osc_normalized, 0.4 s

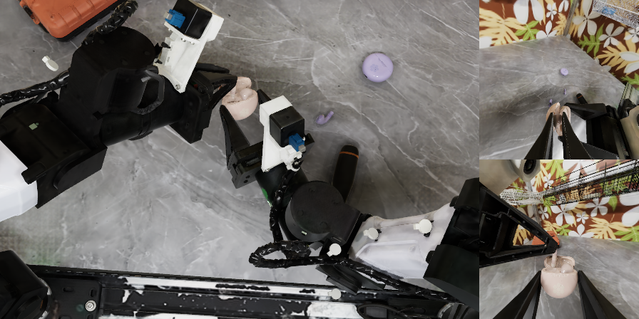R 254 14 164, 87 50 1, 49 -86 -15, 49. L 273 39 204, 53 -68 -51, -65 -71 28, 14. Camera -6 5 803, 29 2 -96, 6 -100 0

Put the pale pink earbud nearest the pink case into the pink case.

[0.000, 0.000, 0.000, 0.000, 0.000, 0.000, 0.88, -0.029, -0.011, -0.047, -0.002, 0.006, -0.002, 0.82]
